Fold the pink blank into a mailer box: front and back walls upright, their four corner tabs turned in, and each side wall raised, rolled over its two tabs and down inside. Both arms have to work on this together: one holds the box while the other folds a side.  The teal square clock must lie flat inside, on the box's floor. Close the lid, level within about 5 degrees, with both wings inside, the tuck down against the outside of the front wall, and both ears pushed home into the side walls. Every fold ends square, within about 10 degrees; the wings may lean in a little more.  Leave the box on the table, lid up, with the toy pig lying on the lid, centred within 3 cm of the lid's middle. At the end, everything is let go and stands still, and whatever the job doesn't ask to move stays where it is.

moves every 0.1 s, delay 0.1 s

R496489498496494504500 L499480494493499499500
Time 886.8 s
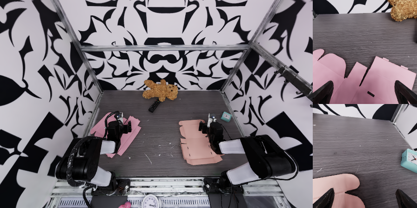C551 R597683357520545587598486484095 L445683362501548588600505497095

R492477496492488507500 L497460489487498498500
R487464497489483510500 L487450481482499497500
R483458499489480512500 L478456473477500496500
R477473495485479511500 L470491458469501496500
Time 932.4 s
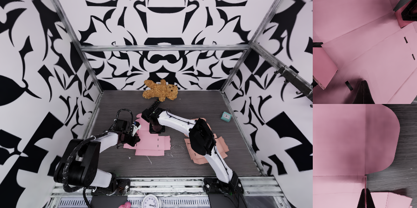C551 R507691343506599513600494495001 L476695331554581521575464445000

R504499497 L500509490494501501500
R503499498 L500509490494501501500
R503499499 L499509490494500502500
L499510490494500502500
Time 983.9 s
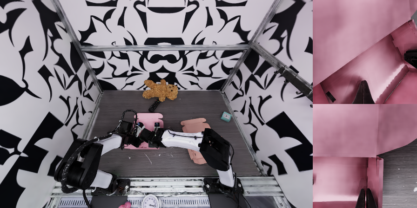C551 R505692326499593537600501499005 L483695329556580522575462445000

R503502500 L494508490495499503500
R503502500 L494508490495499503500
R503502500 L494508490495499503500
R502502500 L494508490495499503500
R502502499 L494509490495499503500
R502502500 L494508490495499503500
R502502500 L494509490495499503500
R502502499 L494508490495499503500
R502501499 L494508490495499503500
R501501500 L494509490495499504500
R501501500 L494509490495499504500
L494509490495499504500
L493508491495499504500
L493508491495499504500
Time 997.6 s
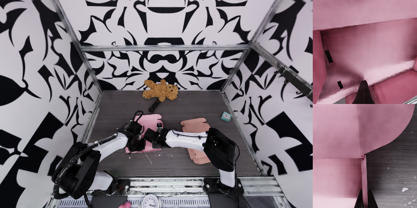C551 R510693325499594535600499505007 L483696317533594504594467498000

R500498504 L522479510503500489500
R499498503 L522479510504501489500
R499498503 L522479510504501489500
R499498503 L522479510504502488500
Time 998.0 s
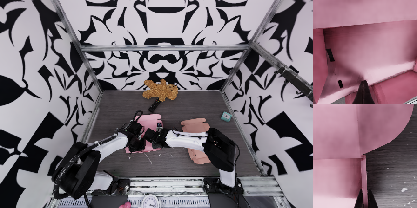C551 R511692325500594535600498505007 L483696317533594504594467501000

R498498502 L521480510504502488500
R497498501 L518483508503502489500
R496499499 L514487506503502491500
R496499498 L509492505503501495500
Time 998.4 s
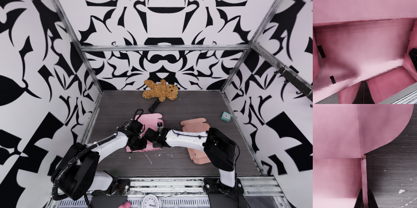C551 R511692326501593536600497504007 L487692318539592504592461500000

R496499498 L505495505503500497500
R497499498 L502498506
R498500496 L499499507503499500500
R499500496 L498500506
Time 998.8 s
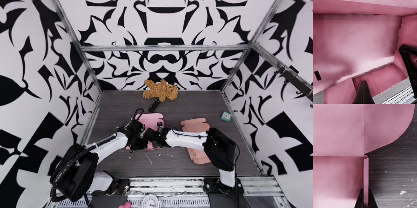C551 R511692327500593537600499504007 L489690318543590504590457499000

R499500496 L497500505
R499500496 L497501503
R499500496 L498501502
R499500497 L497501502
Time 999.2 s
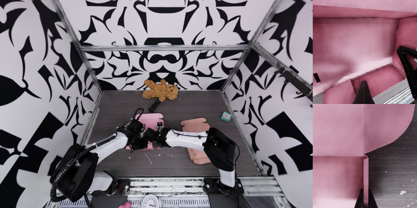C551 R511692327500593537600499504007 L489690319544590505590456498000

R499500497 L498501501
R500500498 L498501501
hold
hold
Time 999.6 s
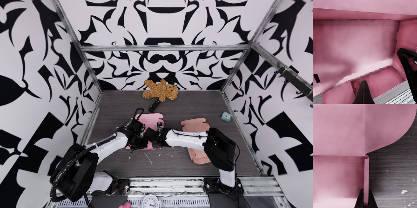C551 R510692326499593536600499504006 L489690319543590506590457498000

hold
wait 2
L504499500498501500500
L508497501496502500500
L508498501496502500500
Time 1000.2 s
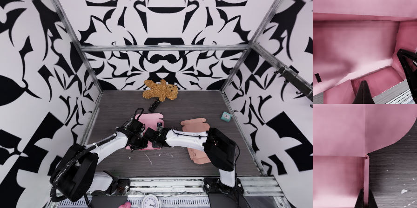C551 R510692326499593536600499504006 L489690320543590506590457498000

L505502496495501501500
L501505487494501501500
L501505482494501501500
L501505482495501501500
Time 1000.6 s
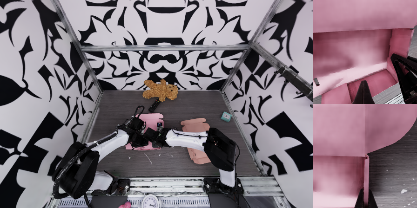C551 R510692326499593536600499504006 L491688322543590507590457498000

L501505484495501501500
L499505485495501501500
L495506486495501501500
L492506486495501501500
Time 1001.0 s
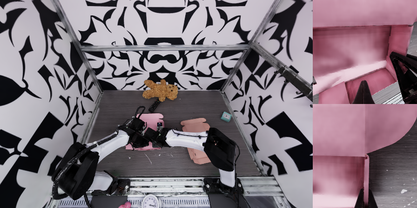C551 R510692326499593536600499504006 L491688321543590506590457497000

L492506486495501501500
L491506486495501501500
L489506487496501501500
L491505487496501500500
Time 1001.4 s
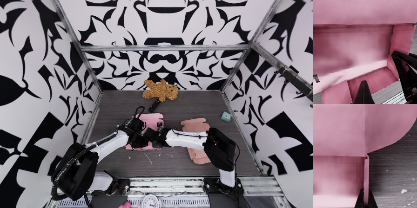C551 R510692326499593536600499504006 L490688321543590506590457498000

L493505486496502500500
L496505486495502500500
L498506486495502500500
L498506487495502500500
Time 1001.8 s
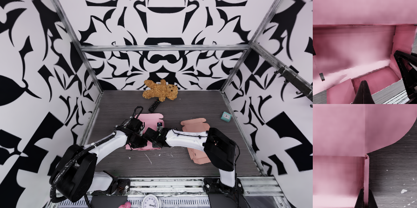C551 R510692326499593536600499504006 L489688321543590507590457498000

L498506487495502500500
L498505489496501500500
L499503492497501500500
L499501496
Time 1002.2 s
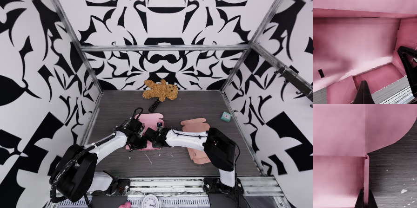C551 R510692326499593536600499504006 L488690318543590503590457498000

hold
hold
hold
hold
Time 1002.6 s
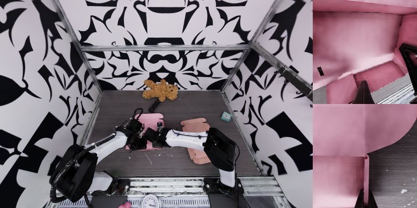C551 R510692326499593536600499504006 L488690317543590502590457498000

L500500500
L500501499
L499501499
L498501499
L497500500
L496500500
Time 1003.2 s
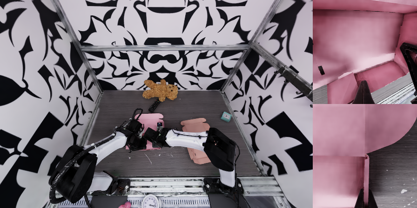C551 R510692326499593536600499504006 L487690317543590502590457498000

L497500500
L499501499
L499501501
L499501503
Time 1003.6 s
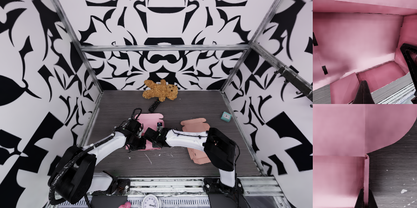C551 R510692326499593536600499504006 L487690317543590502590457498000

L498501505
L498501507
L498501509
L498501511
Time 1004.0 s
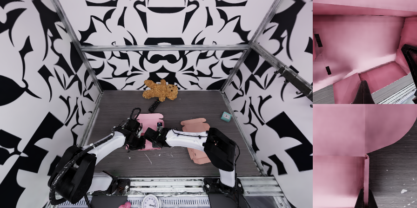C551 R510692326499593536600499504006 L485690318543590503590457498000

L498500512
L497500512
L498501509
L500501506
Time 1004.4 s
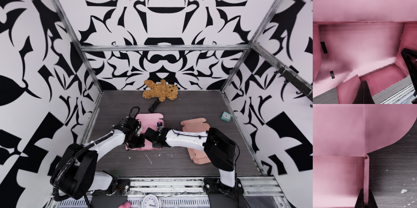C551 R510692326499593536600499504006 L485690321544590503590456498000

L501501504
L501501504
L501501504
L501501504
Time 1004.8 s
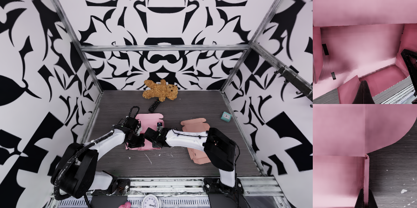C551 R510692326499593536600499504006 L484690321544590503590456498000

L501501503
L500500502
hold
hold
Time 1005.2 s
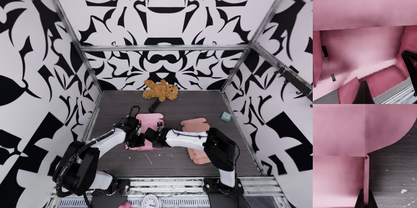C551 R510692326499593536600499504006 L485690322543590502590457498000

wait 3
L505500501
L510500500
L515500500
L518500500
L513500503
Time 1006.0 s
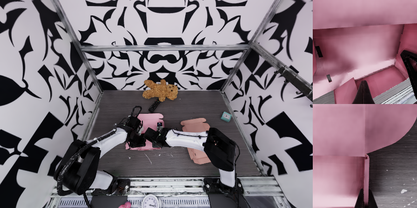C551 R510692326499593536600499504006 L487690321542591500591458497000

L508499505501497499500
L504498501502497499500
L504498496
L503498492
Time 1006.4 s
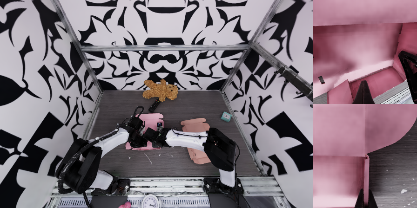C551 R510692326499593536600499504006 L489690321542591500591458498000

L502499488
L501499490
L501500494
L497500497
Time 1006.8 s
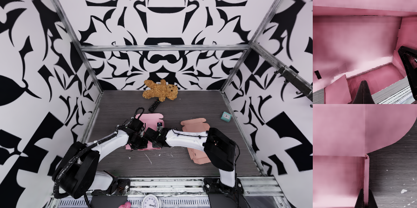C551 R510692326499593536600499504006 L489690318542591501591458498000

L492500497
L489500498
L488500500
L488500501
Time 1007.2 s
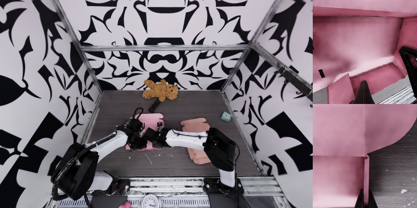C551 R510692326499593536600499504006 L487690319542591502591458499000

L489501500
L489501500
L489500500
L492500499
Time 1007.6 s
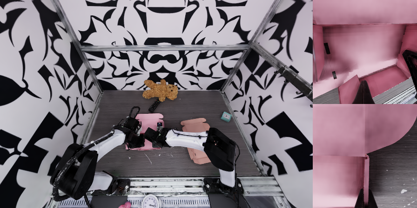C551 R510692326499593536600499504006 L484690321542591504591458499000

L493500498
L495500499
L494500500
L494499501
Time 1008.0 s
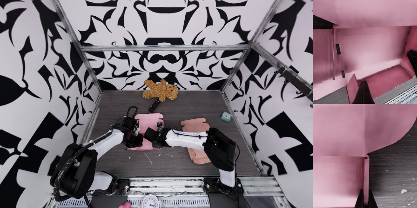C551 R510692326499593536600499504006 L480690322541591503591459499000

L494499501
L496498500
L498498499
L501498498
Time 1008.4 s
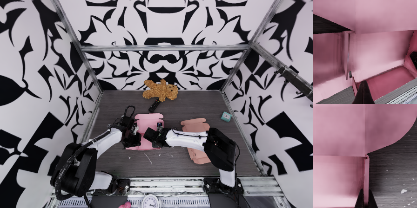C551 R510692326499593536600499504006 L478690322541591503591459499000

L502499498
L502499498
L502499498
L502499498
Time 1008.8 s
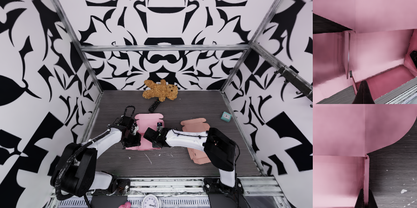C551 R510692326499593536600499504006 L478690322542591503591458498000

L502499499
hold
hold
hold
